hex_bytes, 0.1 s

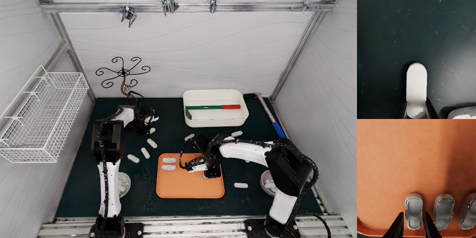R 152 831 375, 1 100 0, 0 0 100, 27. L -170 850 624, 29 93 22, 63 -2 -77, 23. Camera 865, 1 76 65, 100 -1 0

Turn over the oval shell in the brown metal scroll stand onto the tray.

7FD7FE7AE81382A824B7681B8117877D38107E9CEC
